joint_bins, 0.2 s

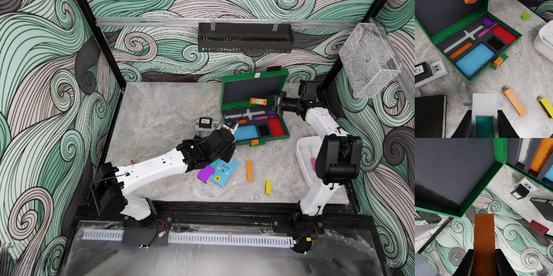R joints -1 107 81 -16 -59 98, 461 -162 216, 39 86 -34, -75 8 -66, 24. L joints -58 82 66 -28 -17 -19, 253 -16 213, 61 -44 -65, -55 -83 5, 24. Camera -159 45 956, 50 3 -86, 3 -100 -1

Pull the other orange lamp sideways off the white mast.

128 128 128 128 128 128 31 122 138 139 114 106 103 30
